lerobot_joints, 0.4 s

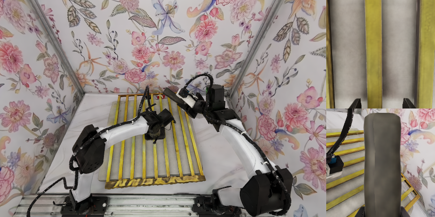R joints 12 78 71 -21 -31 -41, 378 -137 312, 64 66 -40, 77 -50 40, 31. L joints -50 116 96 -55 -14 -54, 318 -8 103, 35 -1 -94, 9 -100 4, 46. Camera -126 -41 842, 66 -1 -75, 0 -100 1
{"right_j1.pos": 12.0, "right_j2.pos": 77.7, "right_j3.pos": 70.7, "right_j4.pos": -20.6, "right_j5.pos": -30.7, "right_j6.pos": -40.7, "right_grip.pos": 34, "left_j1.pos": -50.0, "left_j2.pos": 116.3, "left_j3.pos": 95.8, "left_j4.pos": -55.3, "left_j5.pos": -14.3, "left_j6.pos": -53.7, "left_grip.pos": 51}

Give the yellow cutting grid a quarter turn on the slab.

{"right_j1.pos": 12.0, "right_j2.pos": 77.7, "right_j3.pos": 70.7, "right_j4.pos": -20.6, "right_j5.pos": -30.8, "right_j6.pos": -40.7, "right_grip.pos": 0, "left_j1.pos": -49.4, "left_j2.pos": 116.7, "left_j3.pos": 94.0, "left_j4.pos": -54.0, "left_j5.pos": -13.8, "left_j6.pos": -52.9, "left_grip.pos": 50}
